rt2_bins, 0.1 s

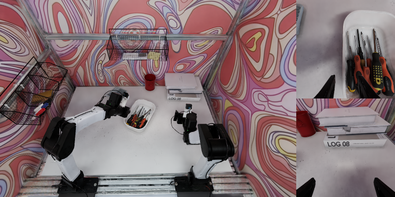R 412 -306 92, 94 -4 -33, -6 -100 -5, 92. L 416 78 110, 54 -32 -78, -44 -90 6, 35. Camera -122 -57 883, 64 -1 -77, -1 -100 0

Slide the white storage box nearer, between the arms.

0 128 128 128 128 128 128 0 130 127 124 128 128 128 161
